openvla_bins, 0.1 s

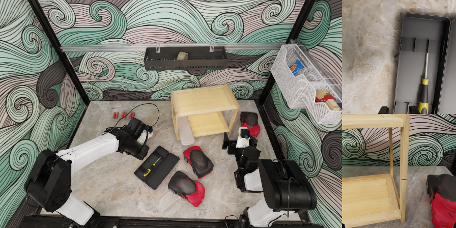R 309 99 856, 6 -68 73, 100 0 -7, 95. L -131 186 863, 24 42 87, 85 34 -40, 20. Camera 859, -4 -66 -75

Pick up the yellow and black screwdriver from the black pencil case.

128 128 128 128 128 128 253 132 130 127 120 129 133 51
